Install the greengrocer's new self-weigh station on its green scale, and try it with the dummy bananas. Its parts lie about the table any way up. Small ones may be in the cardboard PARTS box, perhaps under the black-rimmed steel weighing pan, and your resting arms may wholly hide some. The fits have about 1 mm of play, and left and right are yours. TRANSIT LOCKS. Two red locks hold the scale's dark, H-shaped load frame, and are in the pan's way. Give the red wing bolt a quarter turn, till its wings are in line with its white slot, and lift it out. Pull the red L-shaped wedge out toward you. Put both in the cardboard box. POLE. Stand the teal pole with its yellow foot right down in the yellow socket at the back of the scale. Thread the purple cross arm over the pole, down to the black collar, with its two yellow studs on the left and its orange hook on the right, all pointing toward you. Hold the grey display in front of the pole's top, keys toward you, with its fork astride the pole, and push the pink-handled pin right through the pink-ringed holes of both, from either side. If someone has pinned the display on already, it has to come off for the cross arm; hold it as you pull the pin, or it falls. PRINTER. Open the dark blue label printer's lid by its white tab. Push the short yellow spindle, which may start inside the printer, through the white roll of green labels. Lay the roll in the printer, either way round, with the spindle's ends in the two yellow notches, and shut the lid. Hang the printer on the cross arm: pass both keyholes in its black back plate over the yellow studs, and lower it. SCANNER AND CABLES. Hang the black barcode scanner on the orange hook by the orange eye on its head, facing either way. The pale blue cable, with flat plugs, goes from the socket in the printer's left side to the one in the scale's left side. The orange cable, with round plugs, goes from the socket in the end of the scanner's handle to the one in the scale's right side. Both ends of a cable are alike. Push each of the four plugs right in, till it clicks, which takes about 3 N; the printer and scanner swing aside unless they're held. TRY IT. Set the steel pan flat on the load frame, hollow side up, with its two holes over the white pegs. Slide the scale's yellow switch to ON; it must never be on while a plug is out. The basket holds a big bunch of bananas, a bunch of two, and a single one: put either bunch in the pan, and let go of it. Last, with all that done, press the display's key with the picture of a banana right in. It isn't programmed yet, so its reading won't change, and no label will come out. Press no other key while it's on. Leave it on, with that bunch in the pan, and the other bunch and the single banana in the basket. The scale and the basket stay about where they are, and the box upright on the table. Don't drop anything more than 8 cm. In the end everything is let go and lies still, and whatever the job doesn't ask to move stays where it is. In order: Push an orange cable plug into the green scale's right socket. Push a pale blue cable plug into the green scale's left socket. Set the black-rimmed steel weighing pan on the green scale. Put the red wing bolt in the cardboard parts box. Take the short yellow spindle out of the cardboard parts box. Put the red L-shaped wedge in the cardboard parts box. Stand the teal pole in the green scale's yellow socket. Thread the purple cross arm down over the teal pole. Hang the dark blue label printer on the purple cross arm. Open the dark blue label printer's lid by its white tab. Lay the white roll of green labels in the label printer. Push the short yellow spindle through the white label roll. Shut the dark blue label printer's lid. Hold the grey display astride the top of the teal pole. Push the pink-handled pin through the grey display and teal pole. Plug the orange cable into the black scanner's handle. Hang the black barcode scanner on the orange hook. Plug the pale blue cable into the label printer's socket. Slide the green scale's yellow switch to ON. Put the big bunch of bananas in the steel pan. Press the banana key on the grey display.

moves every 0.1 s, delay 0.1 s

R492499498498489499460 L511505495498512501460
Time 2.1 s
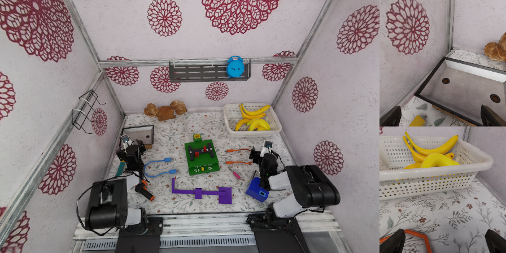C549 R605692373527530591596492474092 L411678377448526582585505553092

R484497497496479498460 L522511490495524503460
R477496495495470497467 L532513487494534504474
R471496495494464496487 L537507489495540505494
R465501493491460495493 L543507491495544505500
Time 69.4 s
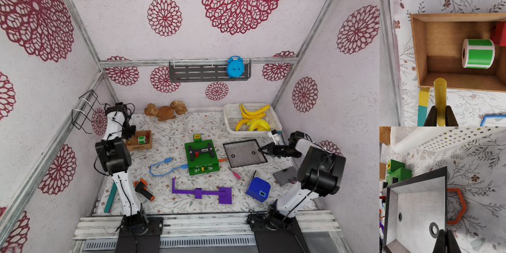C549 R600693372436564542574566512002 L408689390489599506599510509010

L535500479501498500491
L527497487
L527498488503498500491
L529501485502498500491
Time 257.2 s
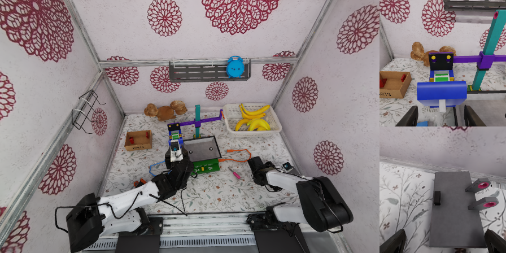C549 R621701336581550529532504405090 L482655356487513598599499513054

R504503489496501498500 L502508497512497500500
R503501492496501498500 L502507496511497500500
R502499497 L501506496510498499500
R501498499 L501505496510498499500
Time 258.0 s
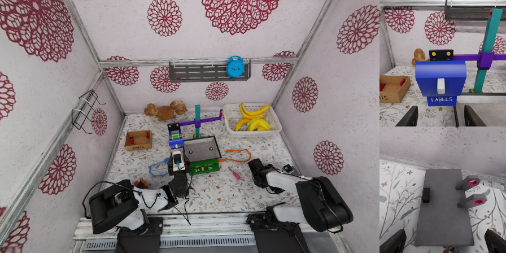C549 R622702332582551526531499405090 L483662354485497599599498515054

R500497502
R500498502 L501502500
R500498502 L501503500
L501504500
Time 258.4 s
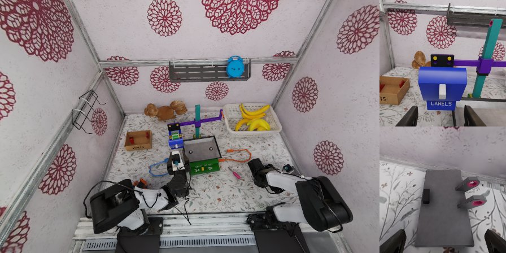C549 R622701333583550526530499405090 L482660353484496599599495516054

L501504500
L501504500
L501503500
L500502500
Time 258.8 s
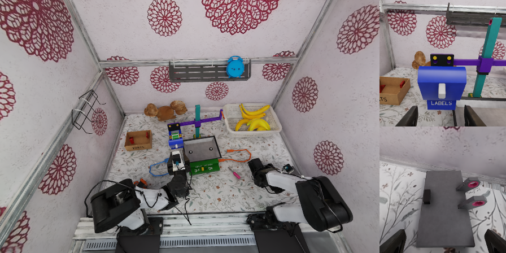C549 R622701333583550526530499405090 L483661353484496599599497516054

L500502500
hold
hold
hold
R502503501 L499499509500500500467
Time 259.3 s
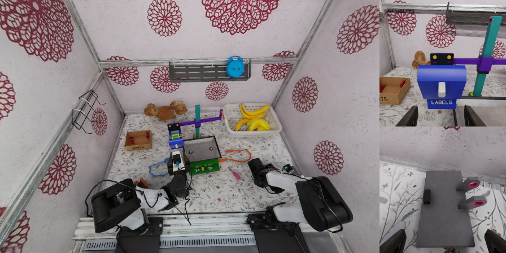C549 R622701333583550526530499405090 L483661353484496599599498516054

R504506502 L497499517500500500467
R505508503 L497498524499500500483
R506511501 L499496528
R504510499 L505494521500503498500
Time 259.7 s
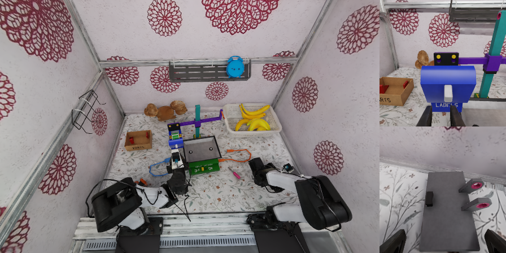C549 R623702334583550526530501405090 L480662357481497598598500519022

R504510499 L508495513500504498500
R504510500500499500500 L508496507500504499500
R506512499 L506494506501502498500
R506513499 L504493506501502497500
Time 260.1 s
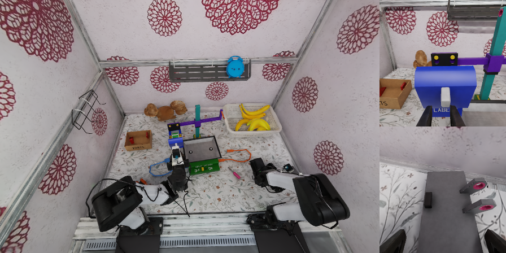C549 R624704334583549526530500405090 L481663360483499599599502517022

R506512500 L504493506502501497500
R505512501 L503494504501501497500
R504512501 L502496502
R504512501 L501497501
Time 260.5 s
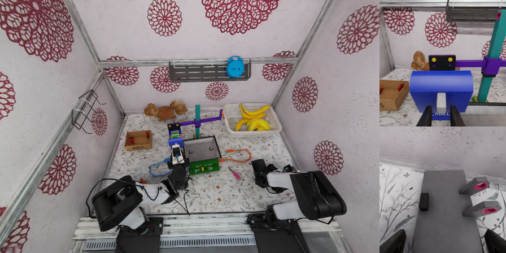C549 R626706334584548526530500404090 L482661361484498599599500516022

R504512501 L499498500
R504512501 L499498500
R502510501 L499498500
R500508500499498502500 L499498500
